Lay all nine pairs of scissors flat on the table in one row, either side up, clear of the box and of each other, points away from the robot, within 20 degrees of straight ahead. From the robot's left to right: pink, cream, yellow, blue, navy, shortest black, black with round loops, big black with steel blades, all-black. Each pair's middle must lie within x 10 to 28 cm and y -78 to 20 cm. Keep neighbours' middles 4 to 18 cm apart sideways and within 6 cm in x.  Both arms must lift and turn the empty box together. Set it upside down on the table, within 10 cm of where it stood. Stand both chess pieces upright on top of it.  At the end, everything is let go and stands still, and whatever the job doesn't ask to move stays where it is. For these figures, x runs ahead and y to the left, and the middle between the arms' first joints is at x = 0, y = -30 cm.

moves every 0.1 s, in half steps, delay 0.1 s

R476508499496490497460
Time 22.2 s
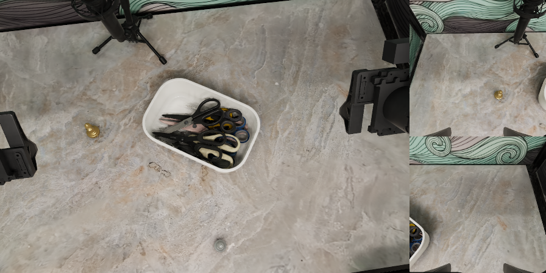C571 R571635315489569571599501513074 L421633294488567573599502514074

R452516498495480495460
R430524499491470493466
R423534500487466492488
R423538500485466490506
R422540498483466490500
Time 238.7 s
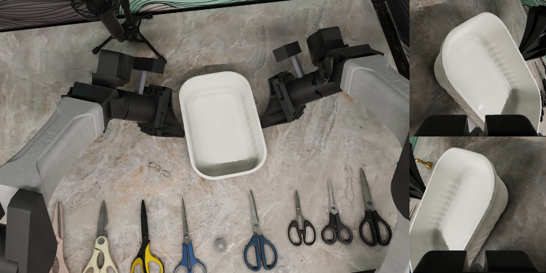C571 R533677322424564496547560564000 L489674316576563513559440446000

R509490523633396501500 L470506516629594533500
R507496525600430509500 L472516516594566519500
R503496527566462517500 L474518517560538504500
R501496524537488527500 L476518513534520488500
R500494518520500535500 L479516505517512476500
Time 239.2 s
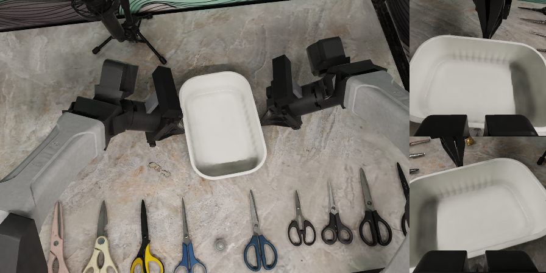C571 R532678323420560498505509599000 L490674317579559516524494403000

R504488517511508540500 L475512503510506469500
R502486512506510543500 L476514501506506467500
R501486506500510542500 L479522491501506466500
R500486500494510542500 L483528490494506467500
R502484498492508529500 L482536483487502478500
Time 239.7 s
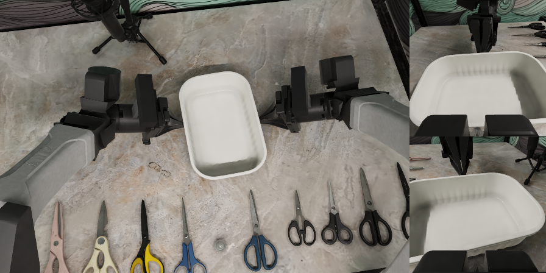C571 R531681326408539507507498600000 L490672321591537518516506402000

R505486495486506516500 L480542481479500489500
R508488499491504509500 L480540485480496497500
R509488509497504506500 L479538493486494500500
R511490511 L476538497486494502500
R513492512 L476540497488492502500
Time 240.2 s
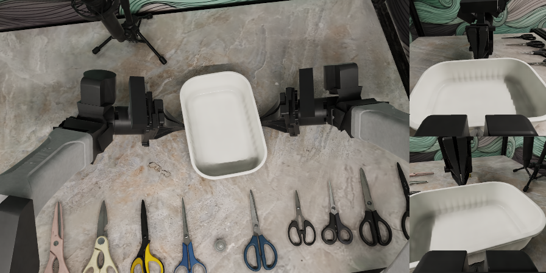C571 R530680324405530506508504600000 L490672319595529514513503401000

R511494511 L478536497490494503500
R507494509 L486524498494494503500
R503496506 L494510503
R501496504 L497502504
R499496504 L499500504
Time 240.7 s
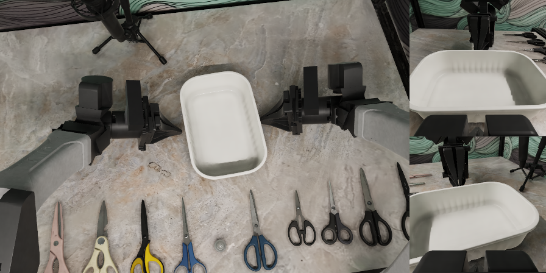C571 R532679325405529508510505599000 L488677318594531514516497401000

R499496504 L499500504
R499496504
R500496502
R500496502
R499496504
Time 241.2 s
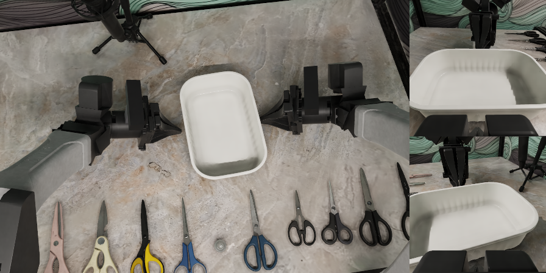C571 R532679326405529508510505599000 L487677319594531515517498401000

R500498502
R499498504
R499496504
R500498502
R500498502
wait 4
R498496500 L504498497501500496500
R495494495504502503500 L509500493501498494500
R493492493503502504500 L514500488497498494500
R495500479 L510500487493498495500
R492512469490500503500 L514496486495498495500
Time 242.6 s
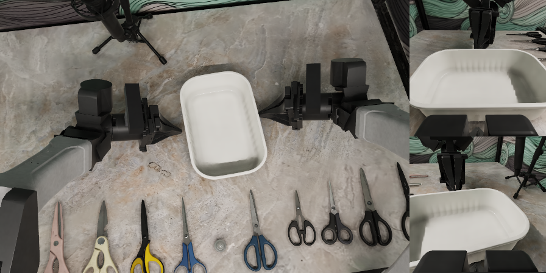C571 R531676328404527511511498599000 L488678319594529518519499402000

R490514466489500505500 L518494486499498494500
R492512469490500503500 L516492486497500496500
R494512469488498502500 L511490491
R494512473490498501500 L506486497
R493512475492498501500 L506486499
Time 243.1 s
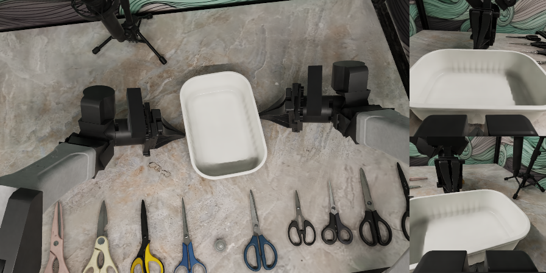C571 R531676327404526513513499599000 L489679317595527518520497402000

R495512475492498501500 L506486501
R495512475492498501500 L506486501
R494510481494496501500 L504486501
R494506487 L504486501
R495504493 L502488502
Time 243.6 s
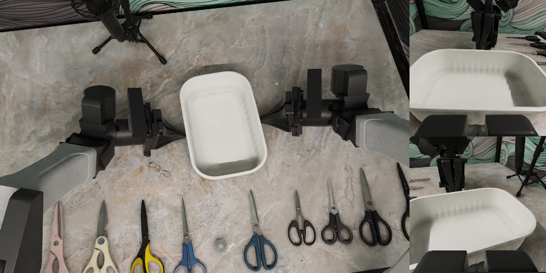C571 R531677325404526511512502599000 L490679316595527518520496402000

R499504494 L502490502
R501504496 L500494502
R500504498
hold
hold
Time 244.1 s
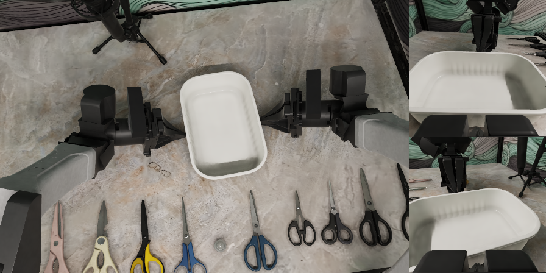C571 R530677324404525510511502599000 L490678316595527518520497402000

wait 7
R494502499 L506498503
R490504497 L512498504
R480504495 L521498507
R477506493 L527500508
R475506491494504497500 L527502510
R468506486492502499500 L535502507
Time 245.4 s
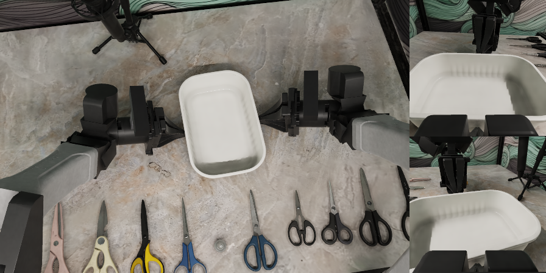C571 R529677325404525512512499599000 L491677317594527520521497402000

R470508482492500499500 L536502501
R471506476490496501500 L537502495501506496500
R471494472489494505500 L538492491501510492500
R471482472491492509500 L536482487502512488500
R470468468492490513500 L537470481500514484500
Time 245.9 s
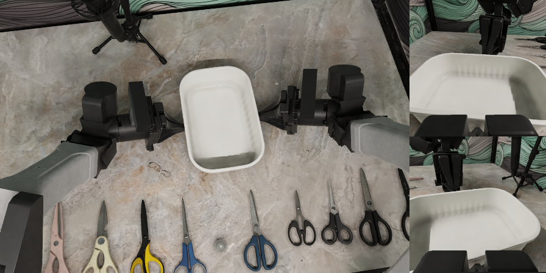C571 R529677327405526517517498599000 L491676321593527525526499403000

R470452466494488517500 L535462476498514482500
R469436464493486521500 L534456468494518481500
R468422466493484523500 L534452460490520481500
R469416464491482525500 L534446456489522478500
R469414462487482524500 L536444456485522478500
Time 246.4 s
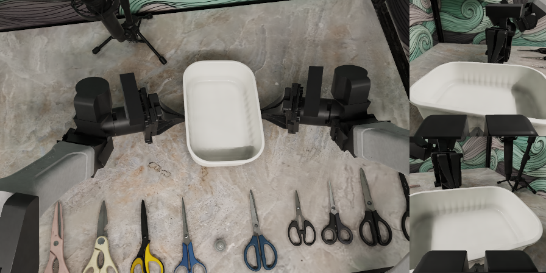C571 R529673328405522520521500598000 L491669324594519528528500404000

R470416456480480526500 L535448452477522479500
R470418454476480525500 L535452452472522480500
R470420452469480524500 L534450454468522480500
R470422450463480521500 L534446458464522479500
R470422452461480521500 L533442462462522481500
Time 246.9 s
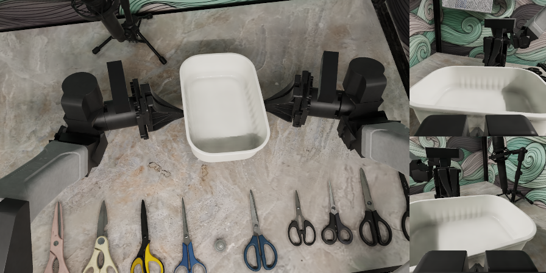C571 R529662327403513521522513597000 L491660322596511524526486404000

R470418456461480521500 L533440466460520481500
R471416458461482521500 L532442468460518483500
R471414460461482519500 L532448468456518484500
R471414464461482519500 L532454468455516486500
R472416466463482517500 L532456470455516486500
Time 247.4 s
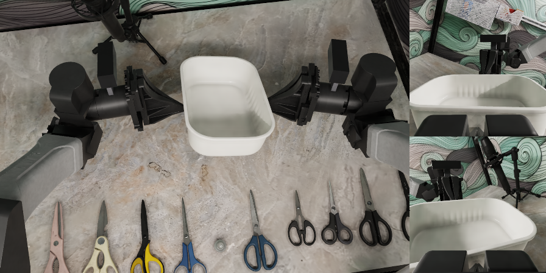C571 R529655325402508520521539590000 L491650321598504520520463409000

R472422466461484517500 L532462470455514488500
R472426466461484517500 L532468472453514488500
R472430468460484515500 L532474474453512490500
R474434468458486515500 L533478476453512490500
R474440470460486513500 L535486476453510490500
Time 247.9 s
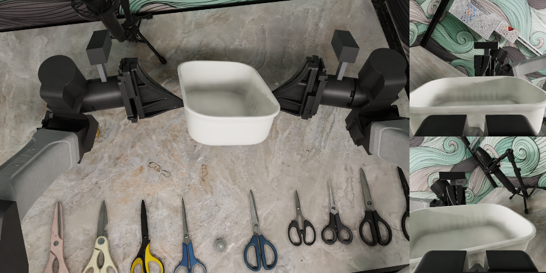C571 R528647324402504519517562577000 L491642320598500518514440421000

R475444473460488513500 L535490476453508490500
R475452476460488511500 L535500478449508491500
R475456478460488511500 L535506478449506491500
R474462480462490511500 L537510481451504491500
R474466482462490511500 L537514483451502491500
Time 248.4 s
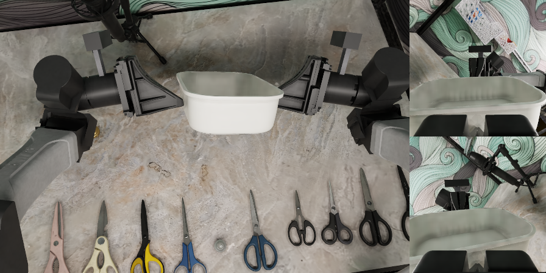C571 R528643322402501519512580559000 L491637318599498517509422438000

R474474484458492511500 L536520485449500491500
R474482486454492510500 L536524485447498491500
R473488488452496512500 L537530483444496493500
R473492488452498512500 L539532483443494492500
R471494488450502512500 L539528483447494491500
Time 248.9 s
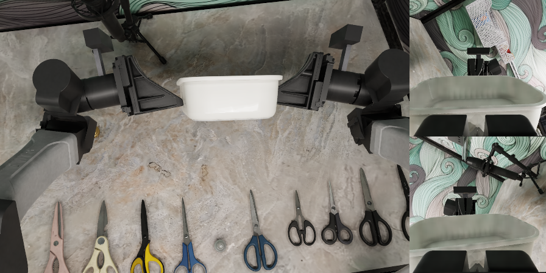C571 R529639321402499519507591541000 L491636317598497520506409459000

R471500488446504509500 L539520483447492491500
R471502490448506509500 L541514483449492491500
R471498492450508510500 L541508481453490492500
R469494492452510510500 L541504481453490492500
R469490490455512508500 L541502481455490492500
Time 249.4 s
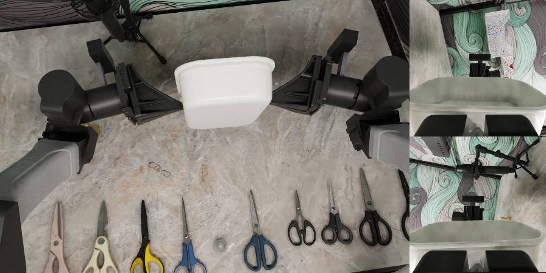C571 R529640321403500525503599513000 L491638316596500528503401488000

R471486488455512508500 L541502481454490494500
R472480484461510507500 L541502481454490494500
R470478482463510507500 L539502483456488496500
R468478480463508507500 L537506483456488496500
R469480478463506505500 L536508485456486496500
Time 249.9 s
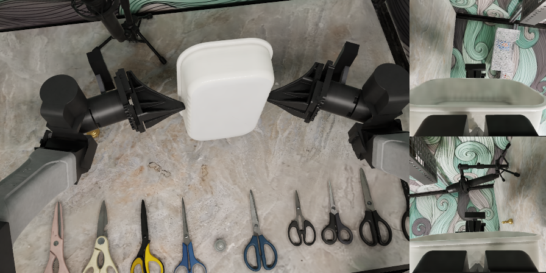C571 R529641323408506538500599483000 L491637316593506537500401515000

R467478475463502505500 L534510486456486498500
R465478471465500503500 L534512486456486500500
R464474469465500503500 L532512486458486500500
R464472467467498502500 L532514488459484503500
R464468467470496500500 L530516488457484504500
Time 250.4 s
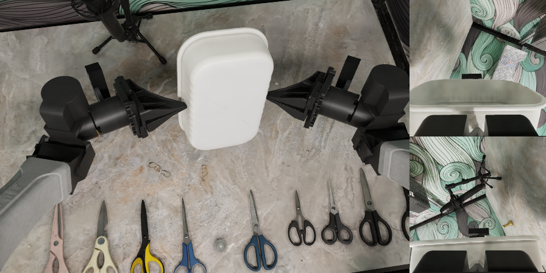C571 R530642324414520547496589455000 L492635315588517545497409541000

R464466467472494498500 L530518488457482506500
R461454473476494497500 L527518492459482507500
R462442481482494498500 L527514494462484509500
R462436485486492496500 L527510497462484509500
R461436487484492496500 L528506500464486509500
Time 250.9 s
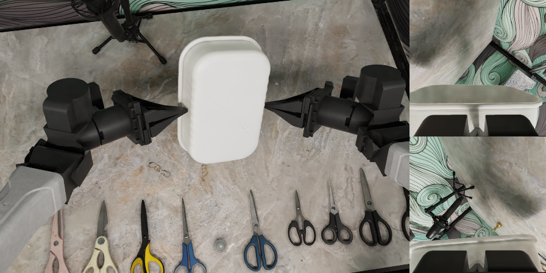C571 R530648321422543544498570429000 L492638314579537549494425566000

R461438487484490496500 L530502500466488510500
R461440489486488496500 L530500500467492508500
R461442493486488498500 L530502500467494508500
R458450496484486498500 L532502500467498504500
R460464501480486499500 L534510501466500501500
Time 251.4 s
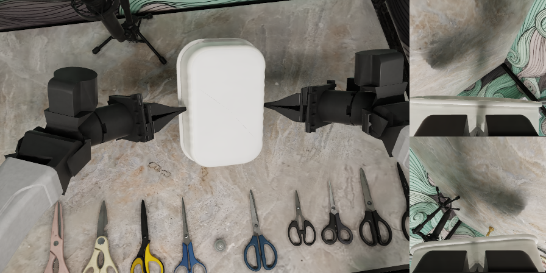C571 R530646320430562535502551414000 L491637315568557546491444582000

R461474503478486501500 L536520503462504499500
R463480503476488501500 L538532505458506496500
R463478505479488503500 L536534505462506495500
R461474507483488506500 L536532505465508493500
R461470507487488510500 L534528504469508492500
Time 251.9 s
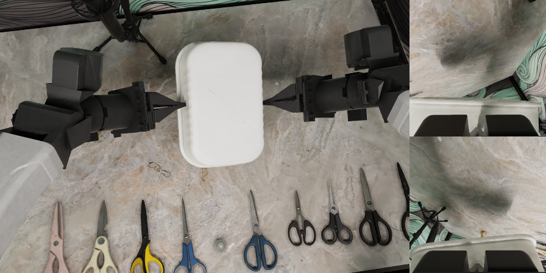C571 R530647321436574520505530405000 L491637316564569535489463592000

R461468507488488513500 L534528504471508490500
R459466503496488516500 L532526500479510489500
R460464501502488518500 L533526496483510490500
R460464497504490519500 L533526492485510490500
R460462495504490519500 L533526492487510490500
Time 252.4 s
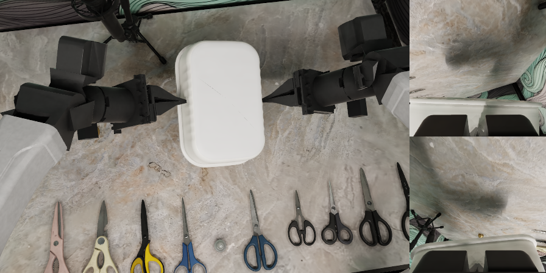C571 R530648322438577513506522403000 L491637318563572530488471595000

R460462495504488519500 L533526492487510488500
R460464495504488519500 L533526492487510488500
R460462495504488519500 L533526492487510490500
R460464495504490519500 L533526492487512490500
R460466497502490516500 L533534494487510490500
R460468497500490516500 L533542494487510492500
R460478499498490512500 L533558496483510494500
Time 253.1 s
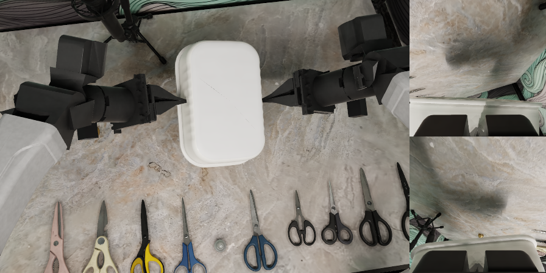C571 R530648322438577513506522403000 L491637318563572530487472595000

R460486499497490510500 L533574498480510497500
R460500501493490507500 L532590500476508501500
R458508500493492505500 L532596502475508505500
R456516500492492503500 L530598502475508507500
R456524500490492501500 L532594502475508507500
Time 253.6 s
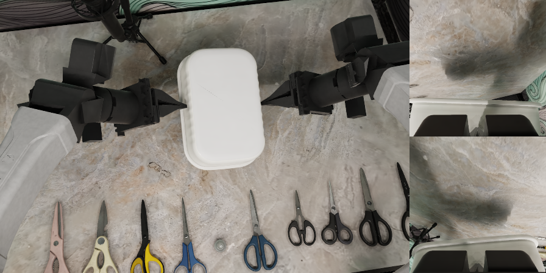C571 R531654323443582509507516402000 L491647319559577524487480597000

R455530504488494500500 L534590502475508507500
R457534506486496498500 L538586503477508507500
R459532505486496498500 L540580501479508505500
R459532505486496498500 L542576502479508505500
R459528505488498498500 L542570500479508503500
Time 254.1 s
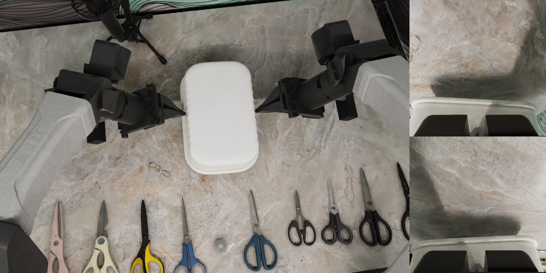C571 R530665324452588501508506401000 L490661321549586513487492599000

R461526505490498499500 L542564500482508502500
R461520505492498501500 L543558496484508498500
R461516505494498503500 L543552494486508496500
R461510505495498507500 L543544492487508492500
R461506503497498510500 L544540488489508490500
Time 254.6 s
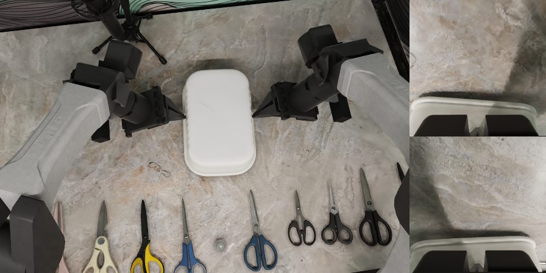C571 R530672324459591496508499400000 L489670323542590507487498599000

R461500503498496512500 L546534488489508489500
R461498505500496512500 L544532486491508489500
R461496505500496512500 L544530486492508487500
R461494505500496512500 L544528486492508487500
R481496506500496512500 L527522481490508487500
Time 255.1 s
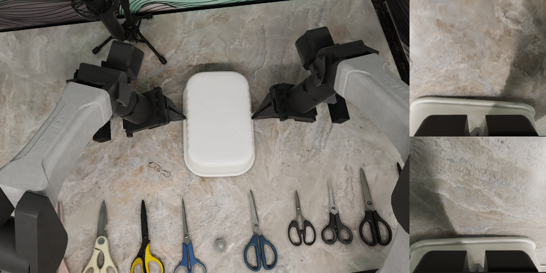C571 R530674324460592495507498400000 L489672324541591507487498599000

R501498506500496512500 L509514479490508487500
R521490509500496512500 L495502477490508487500
R535482511498498512500 L483492478490508487500
R541458511501498508500 L480464481493506491500
R538434517505498505500 L474436495499504494500
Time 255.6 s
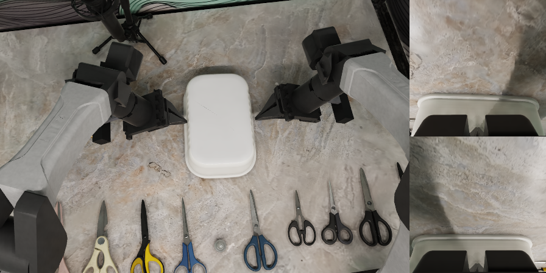C571 R532673323457590492509496401000 L489671320544590501490504599000

R525416509516486502500 L469414504510516499500
R518408498524474501500 L464404509522526503500
R510420487530464500500 L457432508527536508500
R506434483534458499500 L449466503528542514500
R501456476535456497500 L445496501526546518500
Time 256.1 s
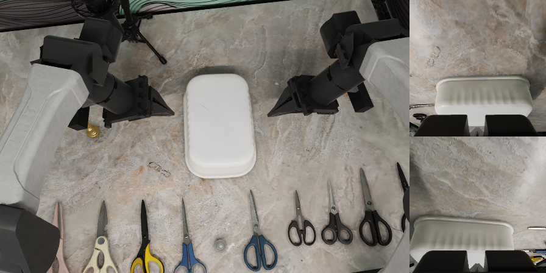C571 R536660320457590490522499402000 L483654319543590500501499600000

R498472469533454492500 L444512499523548521500
R493480463534452490500 L443526501523548523540
R493490459530452490500 L443540501519548523540
R496498457528452488540 L442548498517548524537
R497502459528452488540 L442546498517548524515
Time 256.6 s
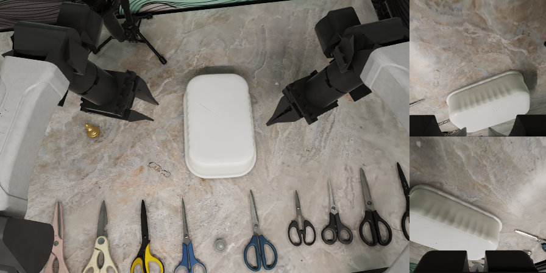C571 R534655312460591492549514414005 L475650318534594506530483594038

R497502459530452490537 L442546498517548524500
R497498463532452490515 L442544498517548524500
R499498464532454490500 L440540498517548524500
R497498463530454490500 L438538496517548524500
R497500463530454490500 L439534492517546524500
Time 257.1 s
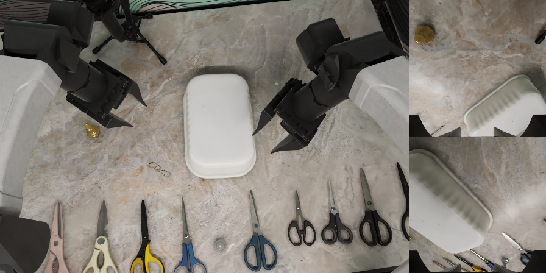C571 R530655303465594494574524437047 L467653318525596510557477578046

R497502465530454490500 L439528490519546525500
R497502465530454490500 L439520488519548525500
R499500466530456490500 L439520488519548525500
R498500467530456490500 L439522490519548525500
R498500467530456490500 L437526488517546524500
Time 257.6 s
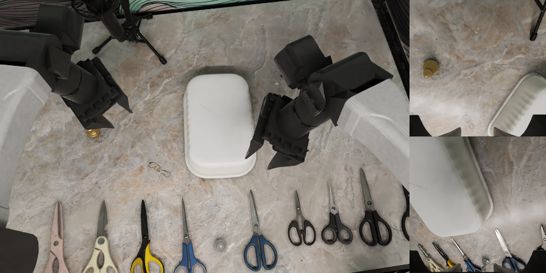C571 R527655294469595498590528467046 L458655317517597519580475555046

R496502467530456490500 L437526486515546524500
R496504467530456490500 L437524486515546524500
R496504467530456490500 L439524488515548524500
R494504467532456490500 L441524488517548524500
R495506465532456490500 L441526486515548524500
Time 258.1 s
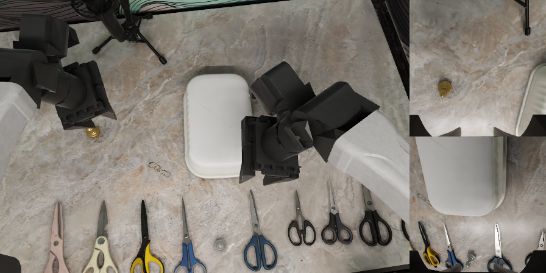C571 R524655284472596504596528500046 L449656316512595530594480527046

R495508465530456490500 L442526484515546524500
R495510465530458490500 L442526484515546526500
R493512465529458492500 L442526484515546526500
R491514460529458492500 L442526484513548526500
R491514460529460492500 L442526484513548524500
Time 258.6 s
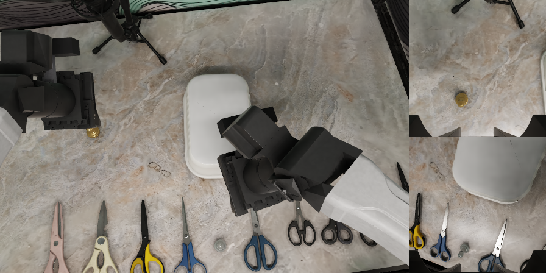C571 R519657273473596509591522535046 L441657315510591541599490497046

R489516460529460492500 L457526486508534519500
R489518460529460492500 L473524488500522512500
R494512481523474493500 L489522492497512506500
R496510485521478495500 L491522493496508501500
R494508487523480497500 L493522493
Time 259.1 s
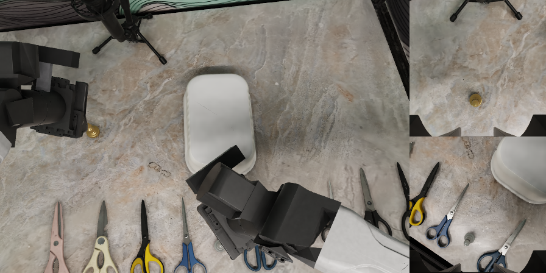C571 R516660262473595514578513561046 L435658314509589545598500480046

R494510481521478495500 L493522493
R497506492517484496500 L495520493
R496504499516488498500 L499514496
R496504499516490500500 L500510498
R497504496514490500500 L502506500
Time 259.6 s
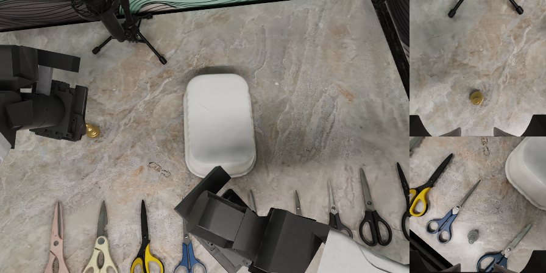C571 R514662258473595517569506572046 L434660313509590544598500479046

R497502496514490500500 L500506500
R496502497514492500500 L500506500
R494502497512490500500 L500506500
R494502499512492500500 L500506500
R496502503510496501500 L498506500
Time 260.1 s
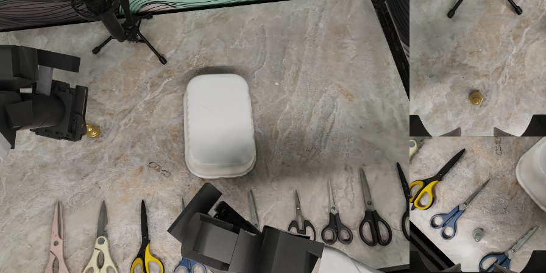C571 R513662254472594519562502578046 L434660313510589544598500478046

R499502508510500501500 L500506500
R503502510508502501500 L500504500
R501500510508502501500 L500504500
R499498510506502501500
R499496510506502503500
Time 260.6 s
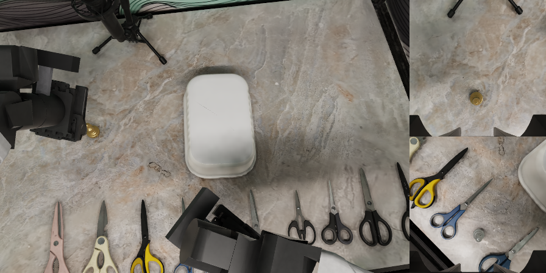C571 R513663254473594520561501579046 L434660313510589544598500478046

R499498508
R499498506
hold
hold
hold
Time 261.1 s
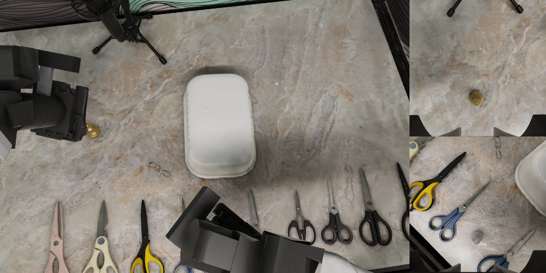C571 R513662255472593523561499579046 L434660313510590543598500478046

hold
R496520503 L502518512500498500506
R493542509 L503538525500498500506
R495558509 L504554531
R497564510497500494500 L505556525
R501554508497500492500 L506538515
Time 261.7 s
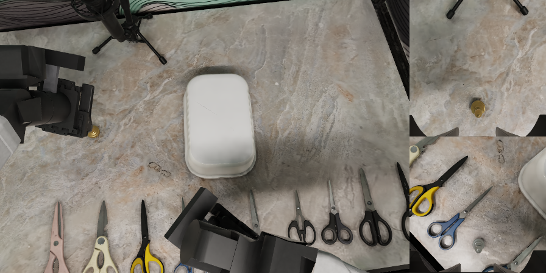C571 R510667256468592524561501580046 L434666318510589544598500478052

R505550505497500492500 L505534505
R506544503497500494500 L506532501
R508546503497502494500 L504534497
R508542501497502492500 L505534493
R506536503497502492500 L504526497
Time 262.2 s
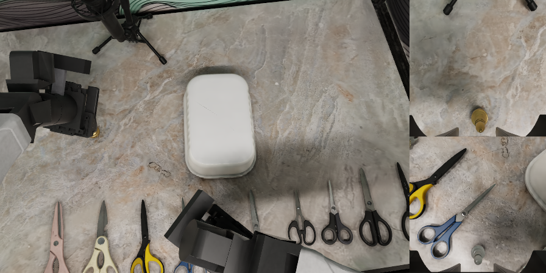C571 R510675256469592524560500580046 L434673320510589544598500479052

R501532506497502494500 L506520503
R499530508497502494500 L505518507
R501526506497502494500 L505514505
R499524506497502494500 L505510509
R495522507497502496500 L504506513
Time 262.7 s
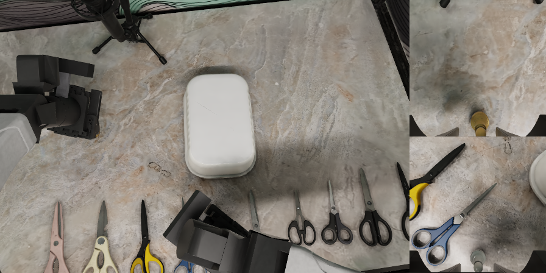C571 R509678257470592524560499580046 L434677320510590543598499479052

R497520508497502496500 L504502513
R499514506 L504496515
R499510504 L504488517506500503500
R499510504 L504486517506500503500
R499510504 L504486517506500501500
R499510504 L504486517506500501500
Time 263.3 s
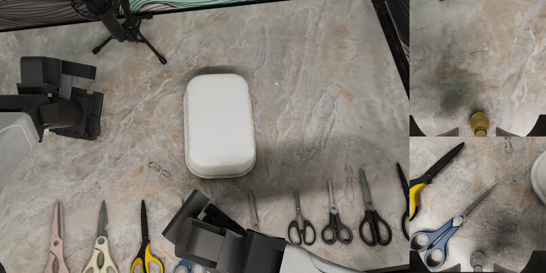C571 R509679257470593524560499580046 L434679320510591541598499479052

R497508504 L504488513506500501500
R496502501 L505490509
R494498501 L504494503
R492496501 L502496502
R494496501 L500496502
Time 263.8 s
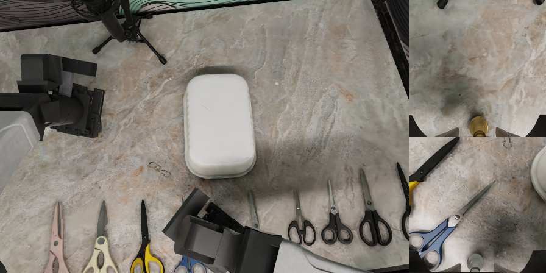C571 R509681258473593523561498579046 L435678322510590543598499478052

R494494501
R494496499
R496496499
hold
hold
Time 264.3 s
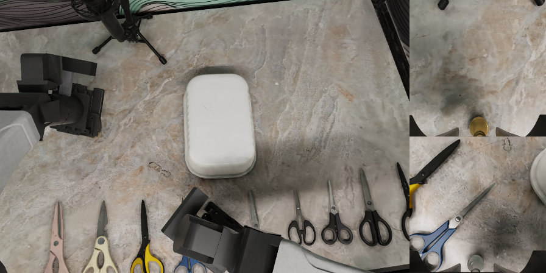C571 R509681258472593523561499579046 L435678322510590543598499479052

R498500498500500500488 L502498498500500500482
R497500496500500500488 L506498499500500500482
R497500496500500500465 L506498499500500500461
R499500496500500500468 L504498499500500500471
R499502496500500500479 L502498498500500500480
R501502496500500498491 L500498500500500500487
